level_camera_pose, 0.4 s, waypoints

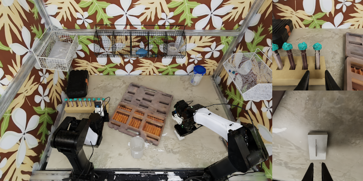R 265 835 346, 2 100 -2, 92 -1 38, 17. L -213 806 505, -1 25 97, 100 0 1, 26. Camera 885, 0 78 63, 100 0 0
R566709336502600498592499538017 L447702376499525597600500501026

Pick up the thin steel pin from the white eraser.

R565715338501600498592500539016 L447704386499525597600500501026
